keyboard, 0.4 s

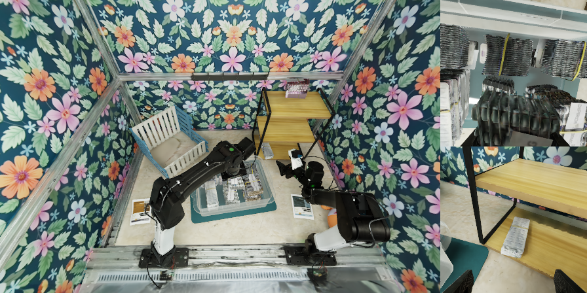R 326 750 526, -37 26 89, 92 -8 40, 76. L 56 700 412, 8 96 27, 96 -15 24, 56. Camera 885, 0 77 63, 100 0 0

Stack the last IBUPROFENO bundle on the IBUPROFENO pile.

R> a2 f37 w29 k1 e4 j2 x1 L> f14 s9 k1 e2 j2 x11
